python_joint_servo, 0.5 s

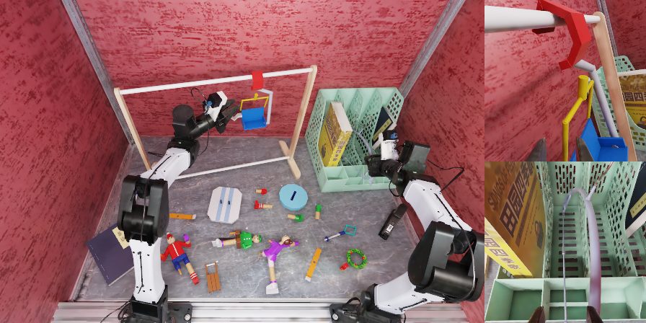R joints -17 89 66 -12 -18 -12, 450 -394 214, 83 5 -56, 6 -100 0, 29. L joints -10 117 93 39 44 9, 551 89 361, 56 -81 17, -74 -58 -33, 24. Camera -119 73 890, 63 -1 -77, 0 -100 2
right.servo_j([-0.300, 1.555, 1.144, -0.214, -0.323, -0.202])
right.gripper.move(0.029)
left.servo_j([-0.168, 2.048, 1.616, 0.678, 0.763, 0.158])
left.gripper.move(0.024)

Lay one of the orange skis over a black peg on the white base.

right.gripper.move(0.030)
left.servo_j([-0.153, 1.859, 1.470, 0.544, 0.705, 0.025])
